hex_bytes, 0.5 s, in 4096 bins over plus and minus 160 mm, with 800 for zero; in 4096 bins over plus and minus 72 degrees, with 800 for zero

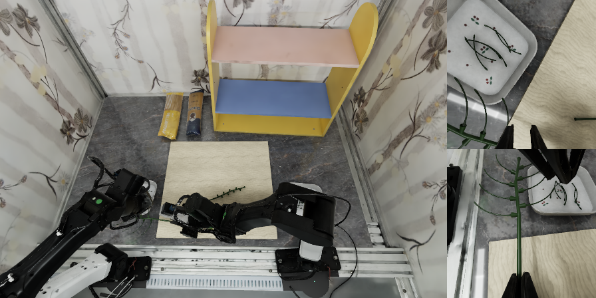R -187 831 247, -81 57 12, 14 -1 99, 5. L -281 787 298, 8 91 40, 84 -28 46, 16. Camera 894, -2 84 54, 100 3 0

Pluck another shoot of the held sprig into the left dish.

800800800800800800FFF73970098F93174382BD2F
